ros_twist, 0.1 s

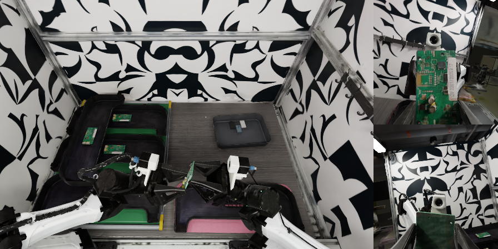R 128 -68 401, 14 86 49, 98 -7 -16, 47. L 122 -38 359, -9 -95 29, -96 16 23, 46. Camera -104 -43 911, 61 -1 -79, -1 -100 1

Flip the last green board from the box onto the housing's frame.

right_twist: {linear: {x: 0.000, y: 0.000, z: 0.000}, angular: {x: 0.00, y: 0.00, z: 0.00}}
right_gripper: {position: 0.040}
left_twist: {linear: {x: 0.000, y: 0.000, z: 0.000}, angular: {x: 0.00, y: 0.00, z: 0.00}}
left_gripper: {position: 0.039}
